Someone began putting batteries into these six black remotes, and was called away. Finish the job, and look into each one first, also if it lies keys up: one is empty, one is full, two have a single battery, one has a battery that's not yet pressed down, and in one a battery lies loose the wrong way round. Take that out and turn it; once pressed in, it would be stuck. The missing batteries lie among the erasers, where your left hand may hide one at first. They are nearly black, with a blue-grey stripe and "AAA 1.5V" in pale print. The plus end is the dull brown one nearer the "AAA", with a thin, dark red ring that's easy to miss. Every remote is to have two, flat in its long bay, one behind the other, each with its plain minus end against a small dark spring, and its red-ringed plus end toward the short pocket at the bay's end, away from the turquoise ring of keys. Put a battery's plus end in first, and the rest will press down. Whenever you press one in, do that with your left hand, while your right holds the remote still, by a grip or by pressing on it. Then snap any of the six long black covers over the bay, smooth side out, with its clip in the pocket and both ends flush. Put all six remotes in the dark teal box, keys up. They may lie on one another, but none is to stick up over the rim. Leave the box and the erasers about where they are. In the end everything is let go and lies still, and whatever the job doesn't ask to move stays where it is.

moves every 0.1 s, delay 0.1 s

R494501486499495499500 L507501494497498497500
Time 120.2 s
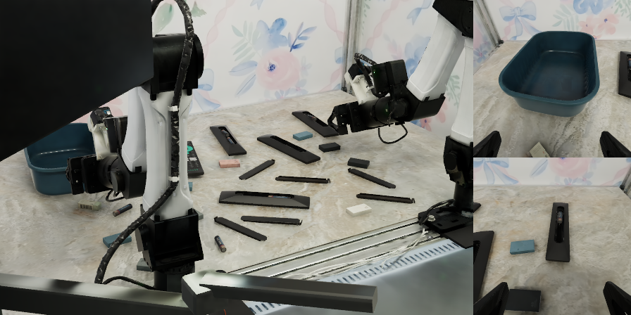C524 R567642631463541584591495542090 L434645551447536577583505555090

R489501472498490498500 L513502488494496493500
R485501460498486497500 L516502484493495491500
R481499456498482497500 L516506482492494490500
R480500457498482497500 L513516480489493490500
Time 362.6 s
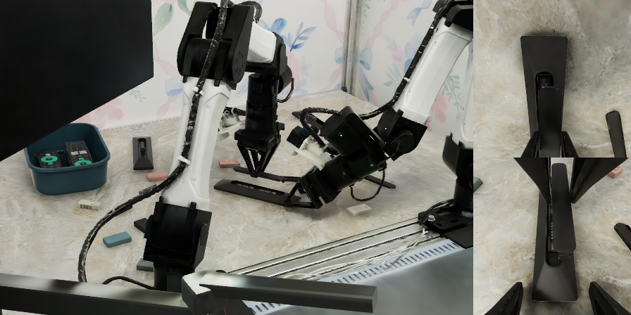C524 R532655556432561541550497587063 L516651566500600502545498589016

R498504500 L500501502504501498500
R499503500 L500502504503501498500
R499503501 L499503501
R500503501 L498506499500501500500
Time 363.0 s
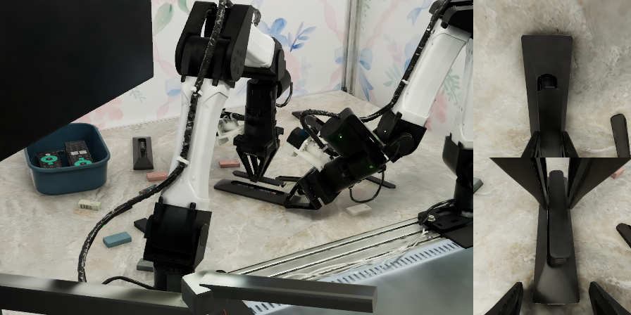C524 R531655556432561541550498587063 L516652566501600504545496589016

R500503500 L498508497498501500500
R501503501 L498508498
R500502501 L498509497
L498510497497501500500
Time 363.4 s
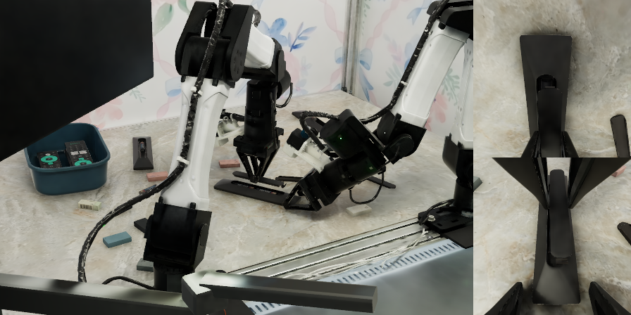C524 R532656556432561541550498587063 L516652566501600504545496589016

L498511497497501501500
L498510497497501501500
R500500500501500500470 L498510497
R500500500501500500470 L498508497
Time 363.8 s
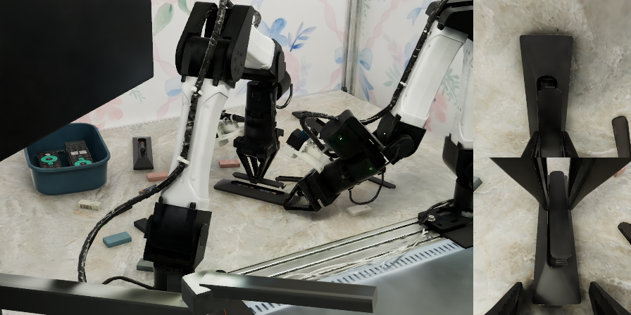C524 R531656556432560541550498587056 L516653565501600504545496589016

R500500501501500500484 L498508497
R501500500501500500491 L498507498
R501500500501500500491 L498506498
R501500500501500500491 L498503498
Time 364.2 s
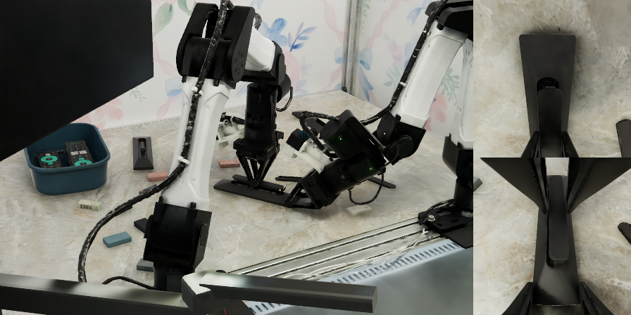C524 R531656556432560541550498586043 L516654565501600502546498589016

L499502499
L499501499
hold
hold
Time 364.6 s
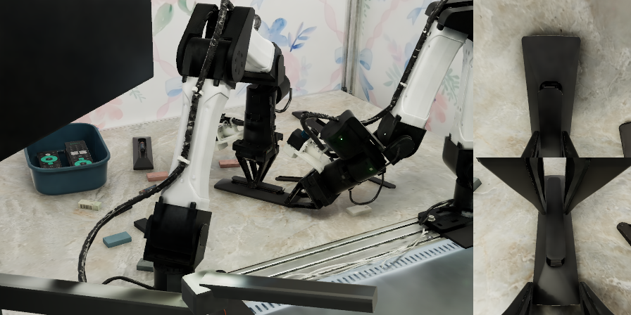C524 R532656556432560541550498586043 L515655565501600502546498589016

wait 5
L500500501
L500501502501501500500
L500501502
hold
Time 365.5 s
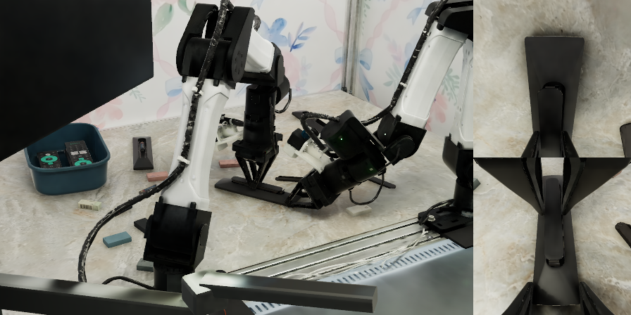C524 R532656556432560542551498586043 L515655565501600502546498589016

hold
hold
hold
L499500500500500500514
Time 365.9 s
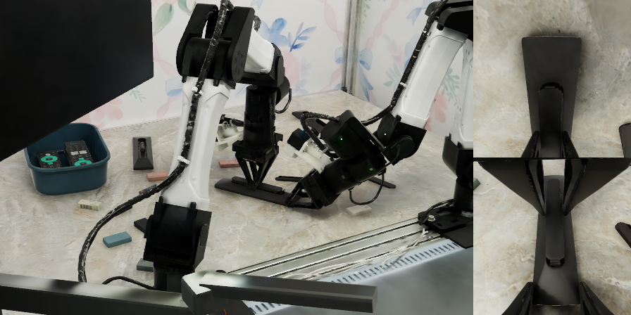C524 R532656556432560542551498586043 L515655565501600502547498588016

L499500500500500500514
L499500500500500500509
hold
hold
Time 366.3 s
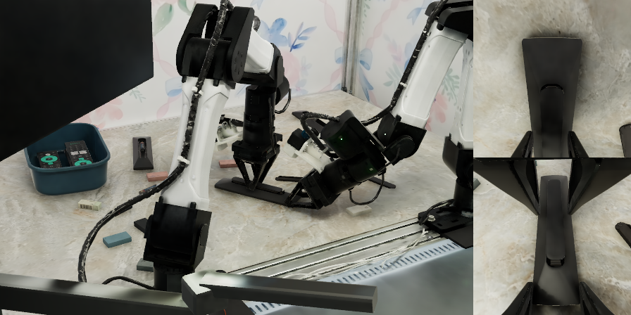C524 R532656556432560542551498586043 L515655565501600502547498588029

hold
L501493501502500499500
L501487503503500499500
L502484503504500498500
L502481504505500498500
L502482504505500498500
L502482504505500498500
L502484503504500498500
L501486503503500499500
L501487503503500499500
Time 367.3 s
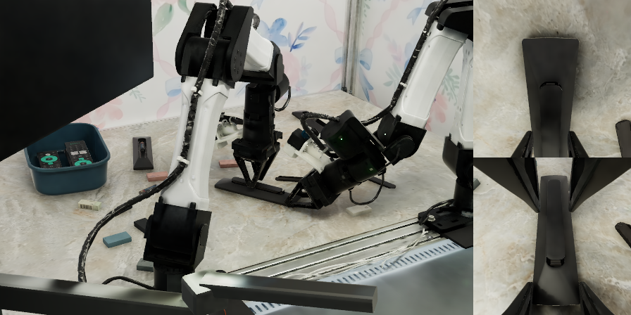C524 R532656556432560542551498586043 L515654566501600503547496588029

L501486503503500499500
L501487503503500499500
L501490502
L501494502
L501498501
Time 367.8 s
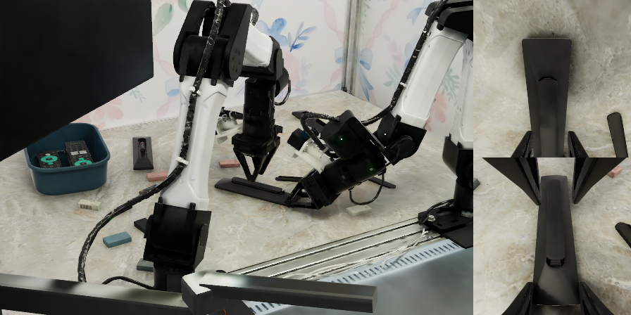C524 R532656556432560542551498586043 L515651566502600506547493588029

hold
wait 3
L497501502
L493501503499500499500
L487501506
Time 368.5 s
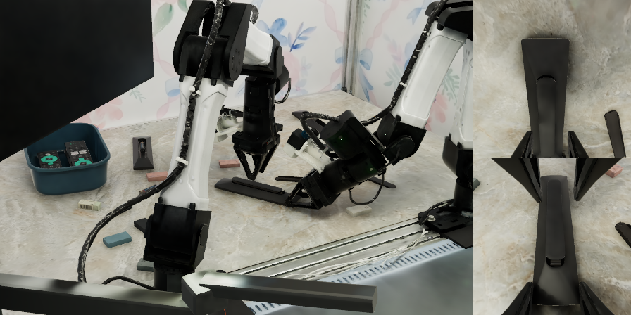C524 R532656556432560542551498586043 L515650566502600506547493588029

L483502508497500498500
L483506508497500498471
L485511506496501498471
L491522500493502500489
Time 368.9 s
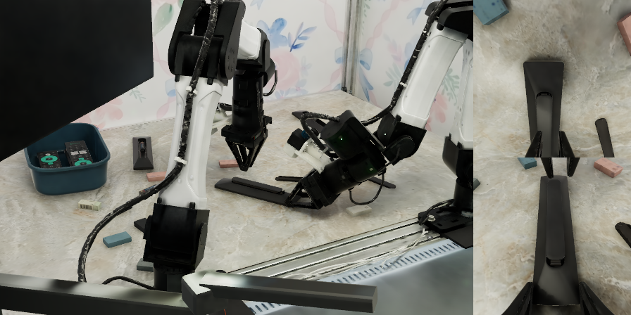C524 R532656556432560542551498586043 L510648570504600508545491589006

L496528496492502500500
L500528494492502501500
L500526494492501501500
L499533490492501501500
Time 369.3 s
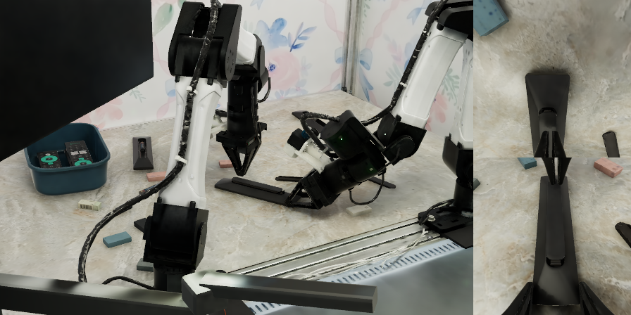C524 R532656556432560542551498586043 L508652570504600503546495589000

L498542487490501502500
L497549483489500502500
L495556479487500502500
L495555479488500502500
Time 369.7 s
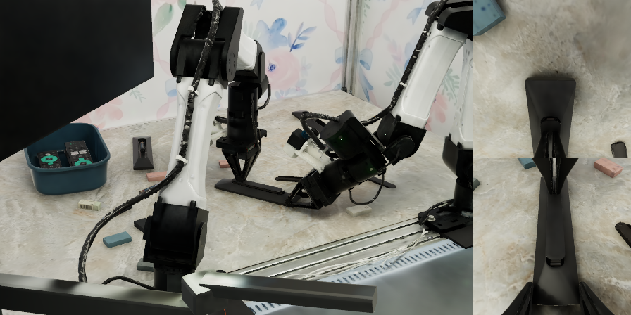C524 R532656556432560542551498586043 L508656569503600501546498589000

L496550479488500502500
L497538483490500502500
L498525488492500501500
L499513492495500501500
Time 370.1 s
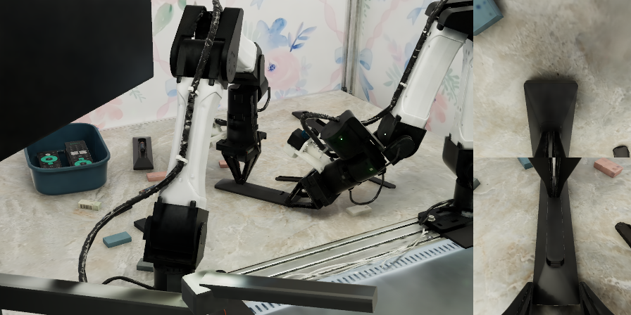C524 R532656556432560542551498586043 L508656569504600501546498589000

L501501497498500500500
L500502497
L500503497
L500504498
L501504498
L501504498
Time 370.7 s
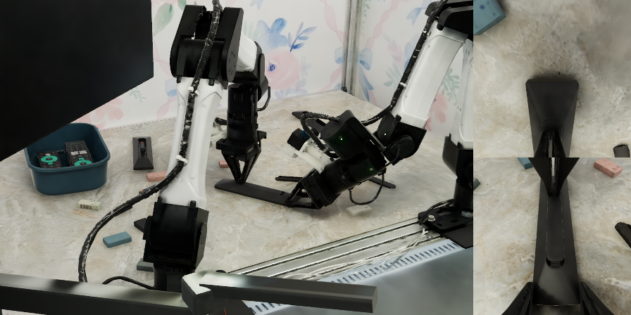C524 R532656556432560542551498586043 L508656569503600500546498589000

L501504498
L501504498
L501504498
L500504499
L500504499
L500504499
L500504499
L500502499
